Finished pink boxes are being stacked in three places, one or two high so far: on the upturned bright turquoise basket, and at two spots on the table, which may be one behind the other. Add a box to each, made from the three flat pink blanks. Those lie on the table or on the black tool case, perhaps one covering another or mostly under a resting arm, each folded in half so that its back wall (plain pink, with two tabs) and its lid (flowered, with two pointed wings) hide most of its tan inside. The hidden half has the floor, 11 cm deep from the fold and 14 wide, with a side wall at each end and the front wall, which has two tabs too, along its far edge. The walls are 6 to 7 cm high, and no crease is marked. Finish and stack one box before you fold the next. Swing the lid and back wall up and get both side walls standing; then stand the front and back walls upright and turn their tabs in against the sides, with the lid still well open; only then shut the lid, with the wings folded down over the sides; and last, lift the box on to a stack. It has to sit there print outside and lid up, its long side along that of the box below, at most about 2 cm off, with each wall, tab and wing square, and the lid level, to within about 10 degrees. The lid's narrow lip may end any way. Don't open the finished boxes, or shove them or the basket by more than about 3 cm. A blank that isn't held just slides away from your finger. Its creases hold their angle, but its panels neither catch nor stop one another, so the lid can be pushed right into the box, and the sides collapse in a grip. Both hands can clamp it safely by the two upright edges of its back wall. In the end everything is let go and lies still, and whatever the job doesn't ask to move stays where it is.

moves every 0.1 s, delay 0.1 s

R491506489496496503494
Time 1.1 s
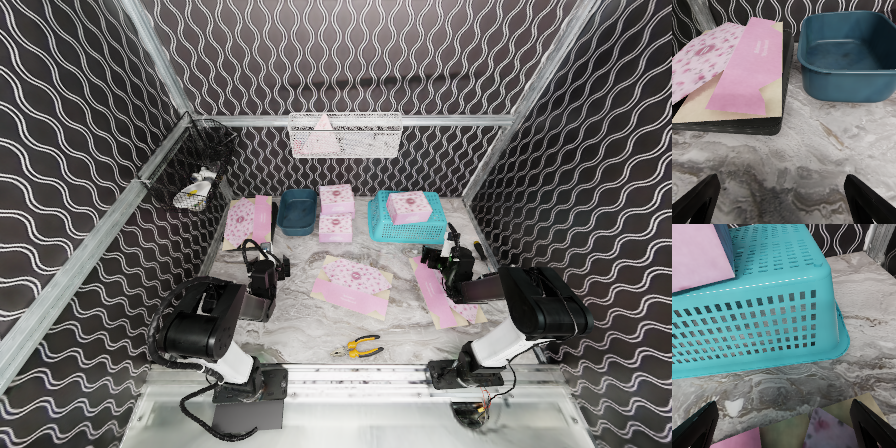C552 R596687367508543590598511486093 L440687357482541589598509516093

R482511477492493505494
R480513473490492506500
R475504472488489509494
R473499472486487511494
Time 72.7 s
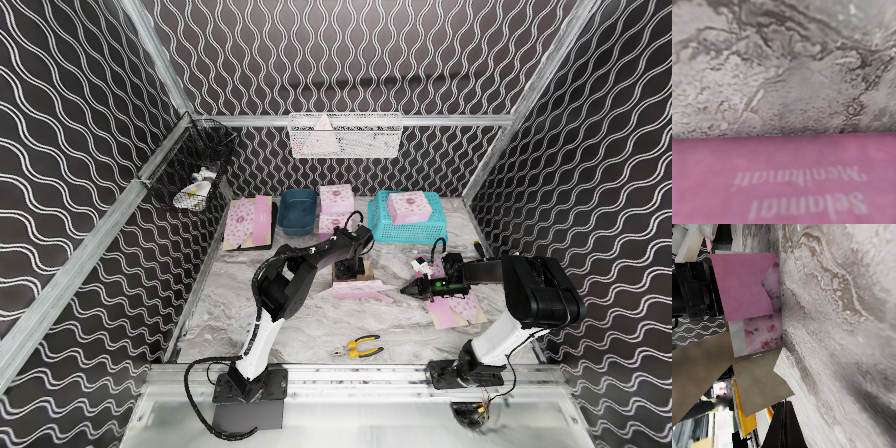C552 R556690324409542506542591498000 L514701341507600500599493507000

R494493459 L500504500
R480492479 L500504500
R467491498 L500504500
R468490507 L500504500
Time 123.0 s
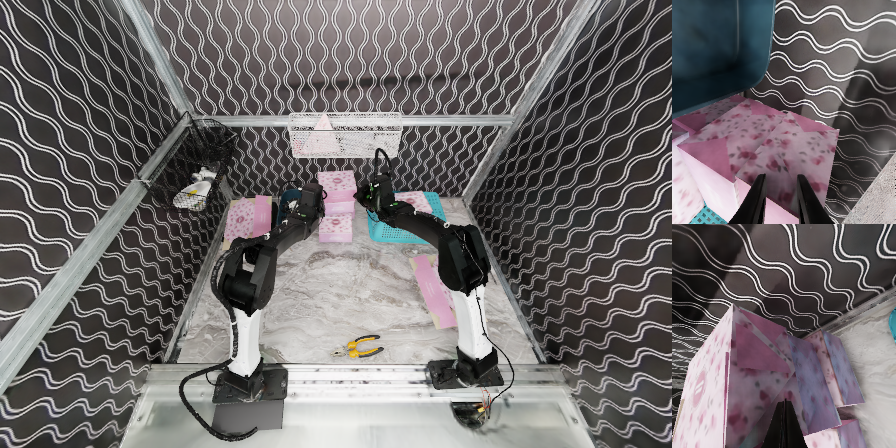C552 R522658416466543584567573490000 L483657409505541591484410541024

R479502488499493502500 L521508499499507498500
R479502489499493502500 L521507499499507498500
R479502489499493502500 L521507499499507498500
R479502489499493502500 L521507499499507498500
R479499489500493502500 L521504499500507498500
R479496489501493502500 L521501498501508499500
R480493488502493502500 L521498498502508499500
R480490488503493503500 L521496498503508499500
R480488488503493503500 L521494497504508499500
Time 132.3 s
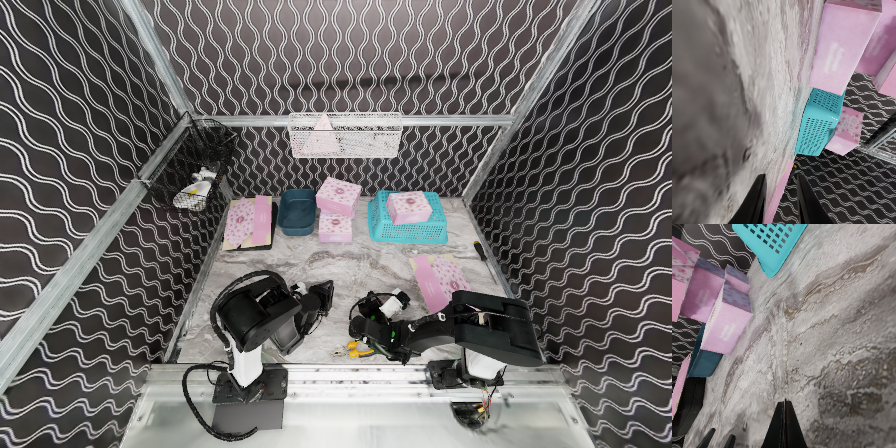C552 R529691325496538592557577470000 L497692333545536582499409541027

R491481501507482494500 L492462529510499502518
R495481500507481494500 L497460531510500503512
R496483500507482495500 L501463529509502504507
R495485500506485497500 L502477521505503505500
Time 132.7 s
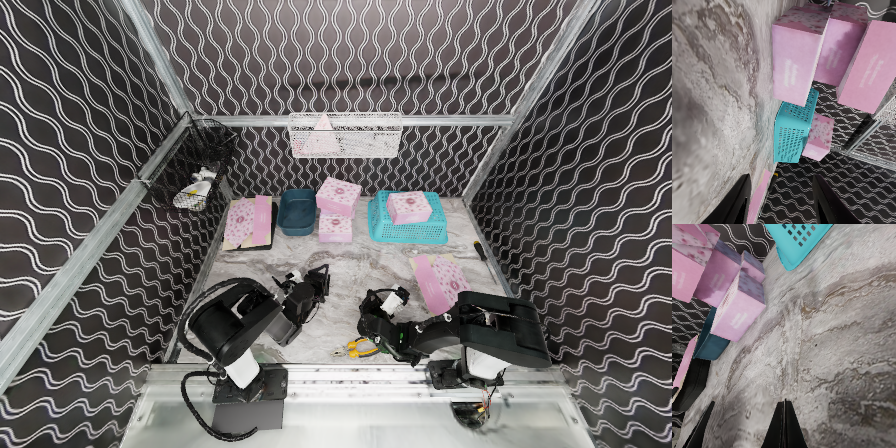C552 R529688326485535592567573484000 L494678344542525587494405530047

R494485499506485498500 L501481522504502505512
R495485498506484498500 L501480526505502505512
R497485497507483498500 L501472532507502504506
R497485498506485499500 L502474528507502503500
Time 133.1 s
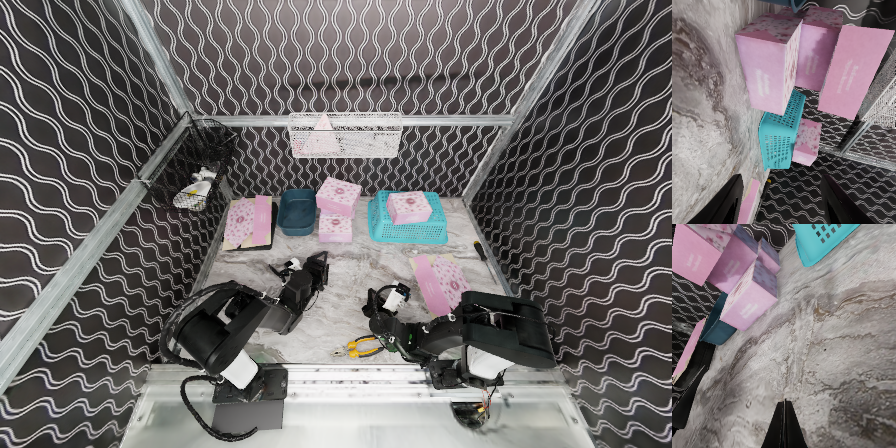C552 R529686326475532591572569495000 L492672352540522589497403526059

R495485497506484499500 L503474528507502503512
R494484497507484499500 L504475531507502503512
R496485496507482498500 L503471537508501503506
R496486496507485499500 L503478531507502503500
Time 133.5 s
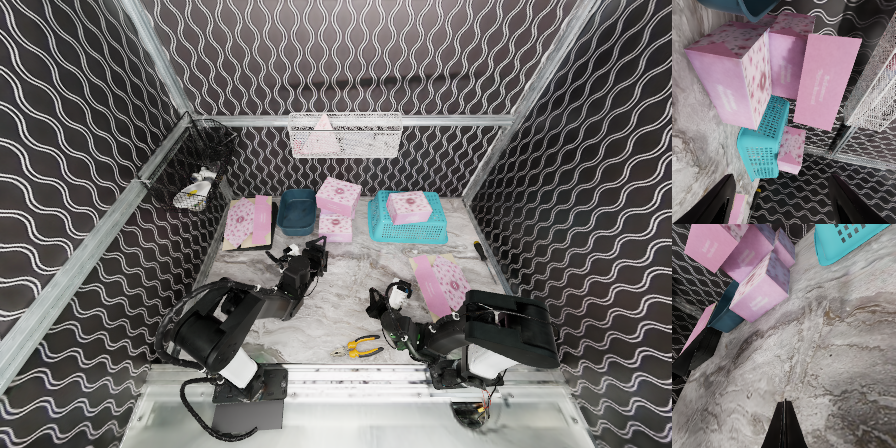C552 R529685326467531589575566505000 L492665360540517590496402520070

R495485495507484499500 L504488532506502504512
R494484495507483499500 L505494535505502505512
R496485495508482499500 L505492543506501504507
R496486494507484500500 L505490534506501503500
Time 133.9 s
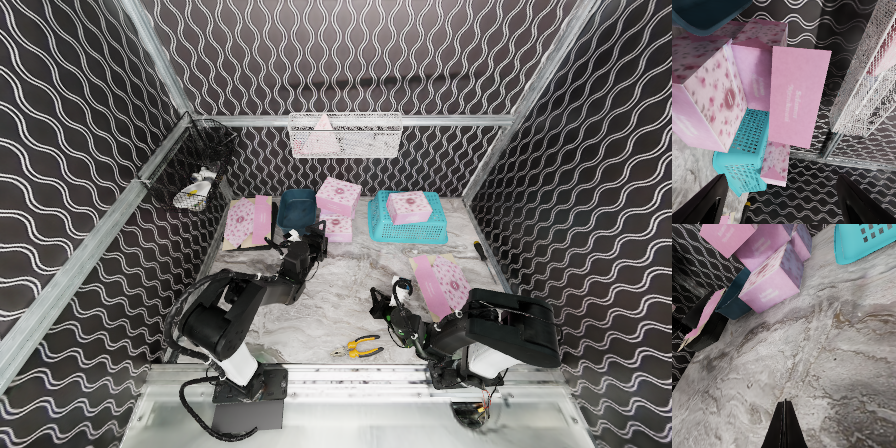C552 R530685326457530586577562517000 L492659371539511592497401513082

R495486493507483500500 L508493534507501503512
R495486493508482499500 L511497537507501504512
R496485493508481498500 L513498545509501503506
R495485492507484500500 L510497535508501503500
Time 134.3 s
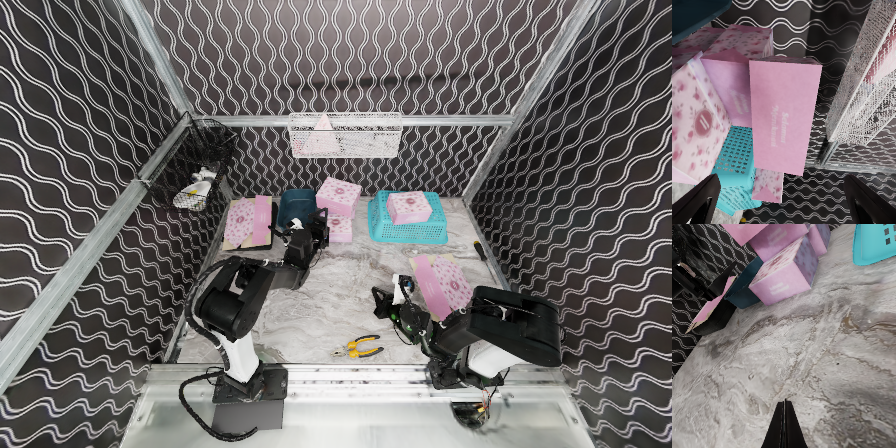C552 R531684326449529581577557528000 L494657382538507592498400509093

R495484490509480499500 L507497520507501502500
R497485489510476497500 L505498508505501502500
R500485491511473495500 L505497505505501501500
R496481489513470495500 L505498505504501501500
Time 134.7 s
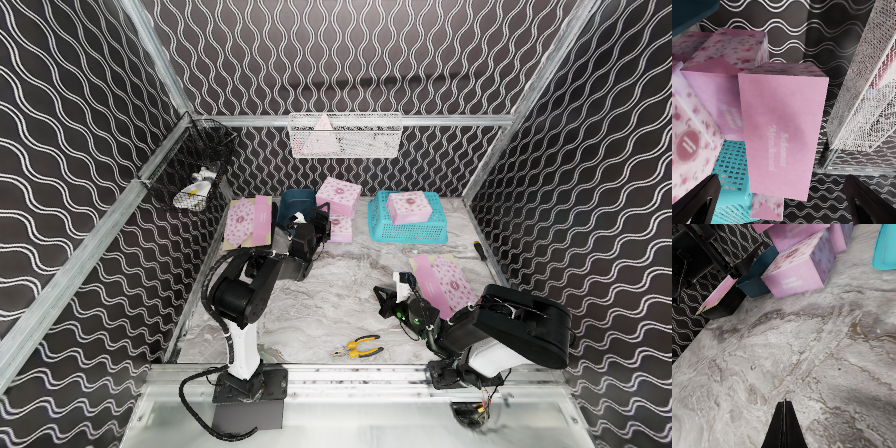C552 R532683326439528574575552541000 L495658387538505593499400506093

R494485488512467493500 L505499505504501501500
R493490488511466491500 L505499505504501501500
R494493490511465490500 L505499505504501501500
R492492492512464491500 L505499505503501501500
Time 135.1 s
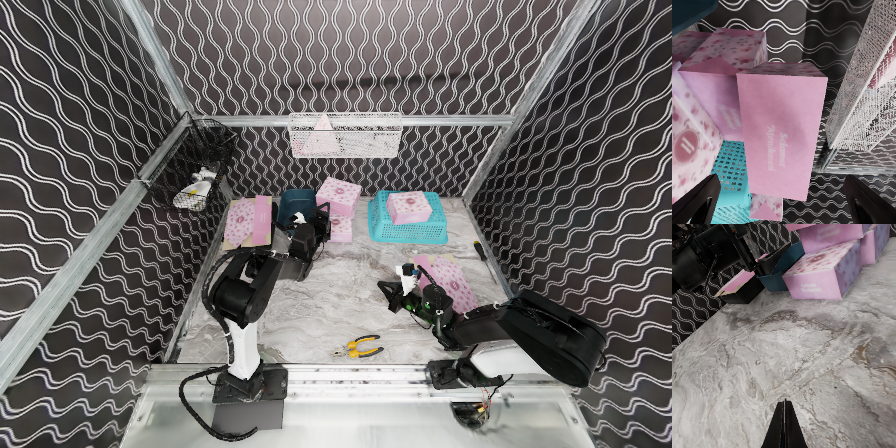C552 R535679328427527562567543561000 L495658388538504593499400505093

R493494491512464491500 L504498503503501501500
R494495490511464491500 L503496502
R495496489511464491500 L503496500
R496498488510465491500 L503499500
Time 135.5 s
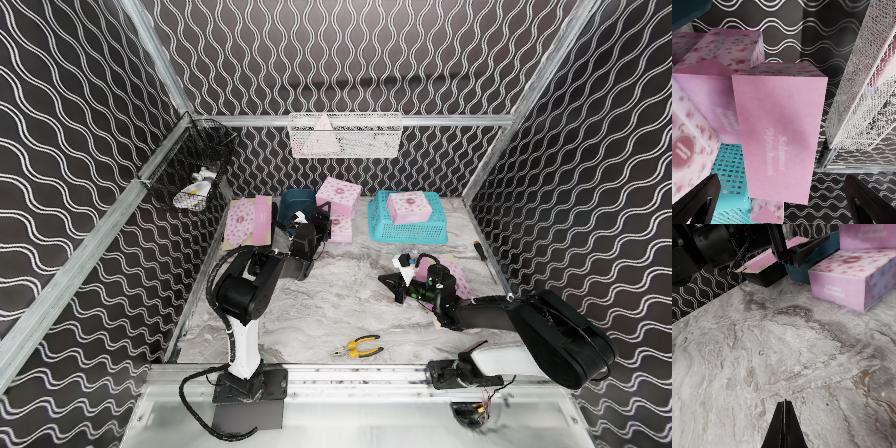C552 R535677332415530544552529580000 L495657389538502593500400502093

R496504486509465491500
R497510484508466491500 L500502500
R498513482508467492500
R499513481508467493500
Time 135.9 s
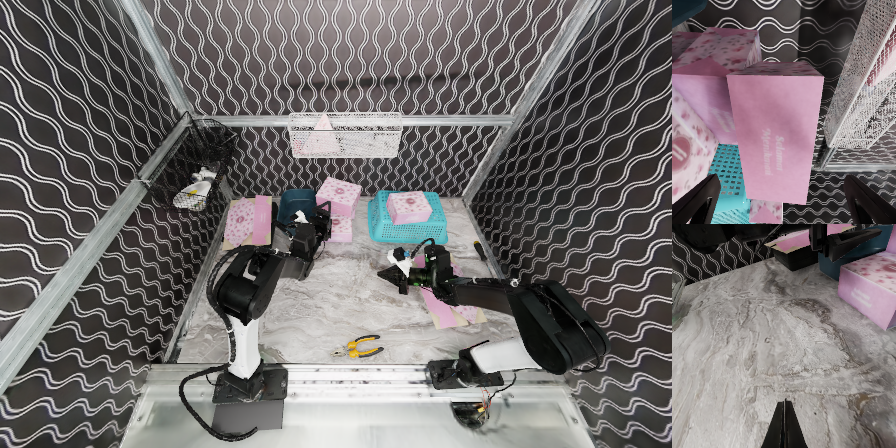C552 R535677335410537523531516594000 L495657389538501592500400502093

R500511481508468493500
R500509482508468494500
R500505483506473496500
R500502485503478498500
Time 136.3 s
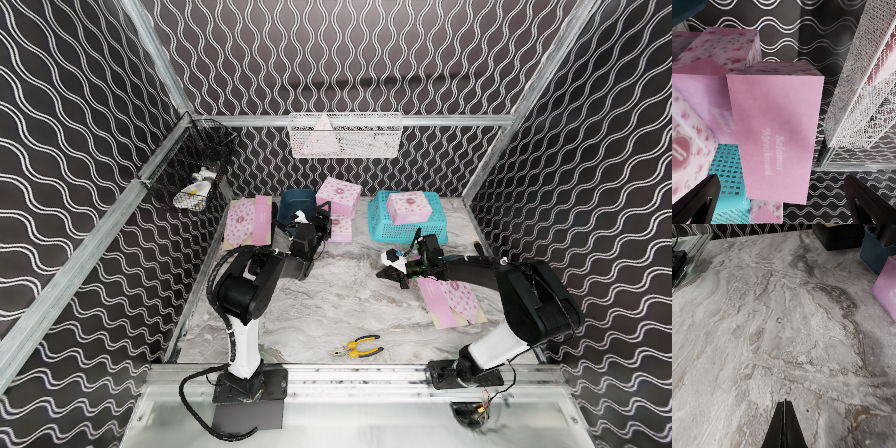C552 R535682336411546503506504600000 L495657389538501592500400502093

R500500486501483500500
R499498490500486501500
R498497493500487501500
R497495494499490501500
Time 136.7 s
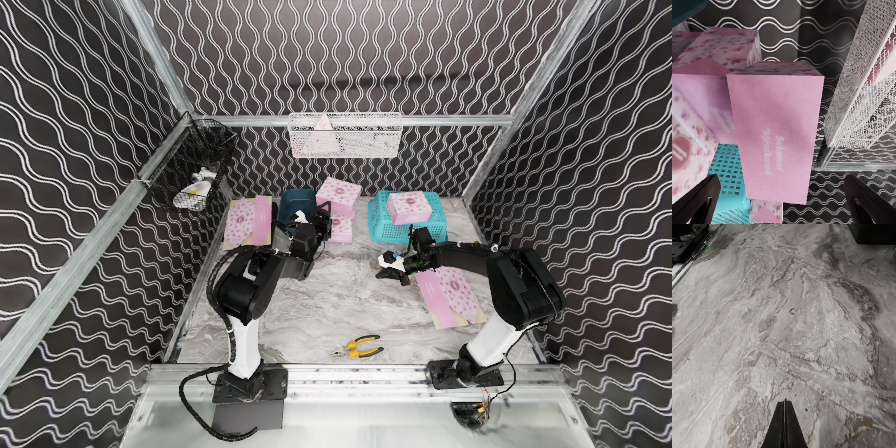C552 R535683335414551491490500599000 L495657389538501592500400502093

R498495492498493502500
R499496490497496502500
R500497490497497502500
R499497492497498503500
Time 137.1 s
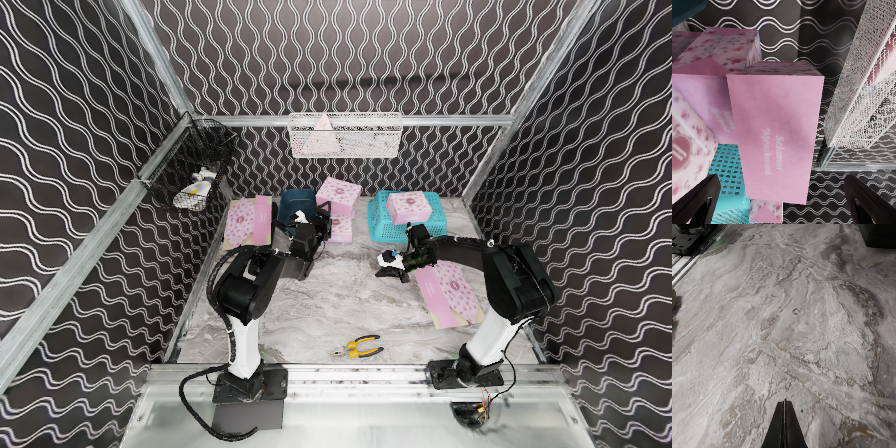C552 R535683336415552487484498599000 L495657389538501592500400502093

R499496493497498503500
R499496495497499503500
R498496496497499503500
R498496497498499503500
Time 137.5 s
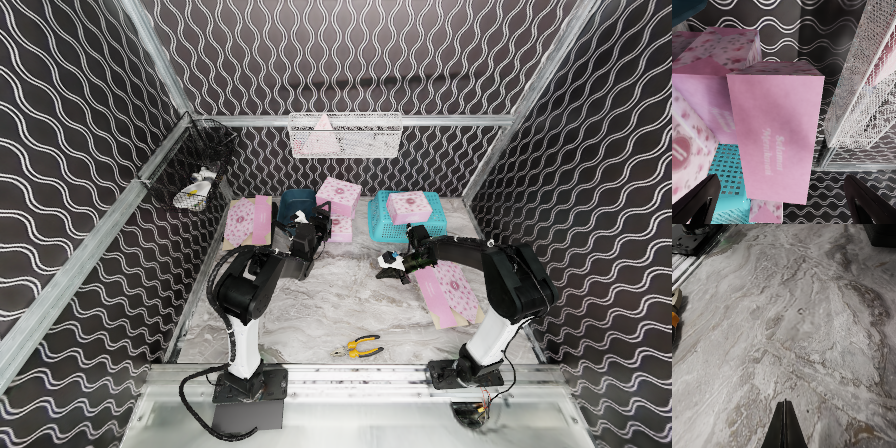C552 R535683335416552486483500599000 L495657389538501592500400502093

R498497499
R499497500
R499498501
hold
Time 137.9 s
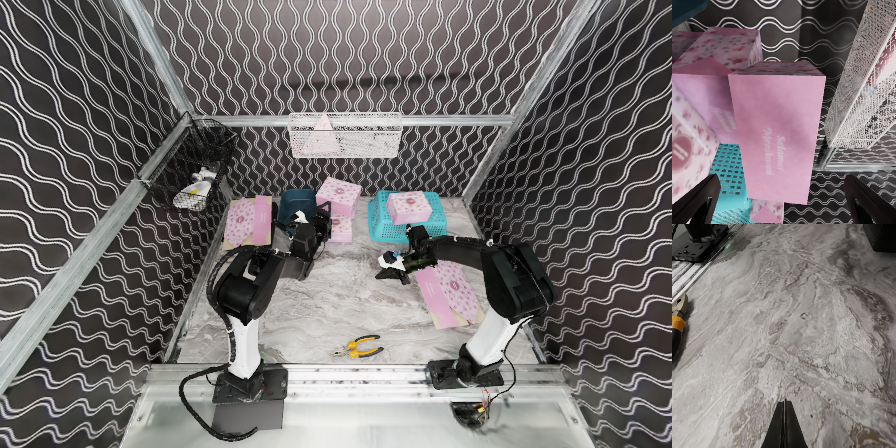C552 R534682334414549484482501598000 L495657389538502592500400502093

hold
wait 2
L504501509501500500500
L507502516502501499500
L508502519
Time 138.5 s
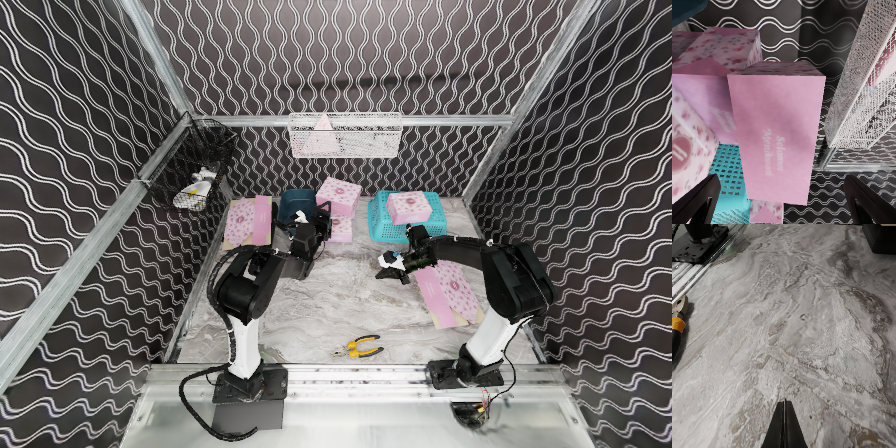C552 R534682334414549484482501598000 L496657390538501592500400501093

L507505517
L507504514
L506503513
L505504512
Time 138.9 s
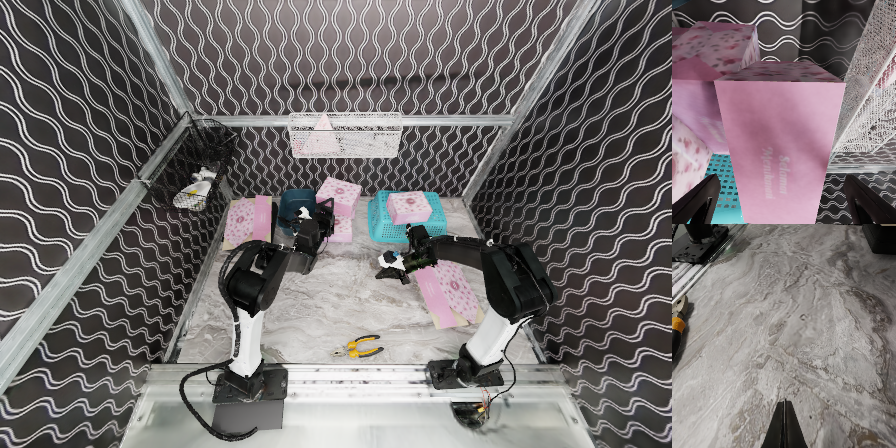C552 R534682334414549484482501598000 L498658395539500592499400500093

L504505510
L503505508
L503503508500500500490
L504501508500500500490
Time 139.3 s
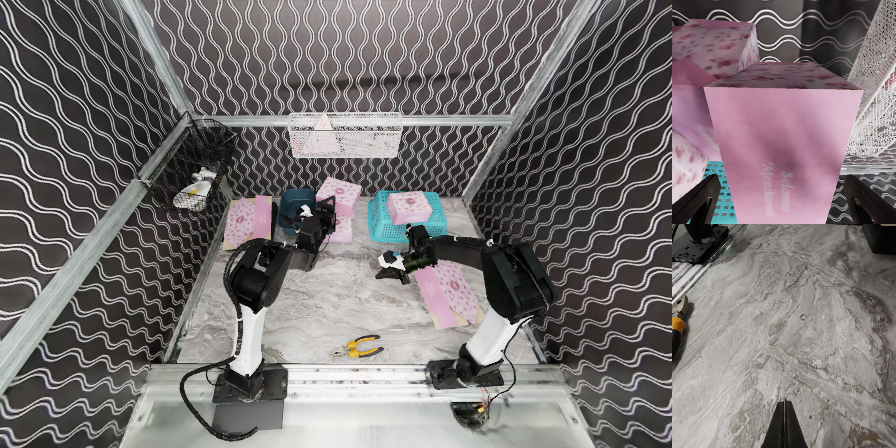C552 R534682334414549484482501598000 L500659398539499592499400500091

L504501507500500500494
L502501505
L500502503
L500503502499500500493
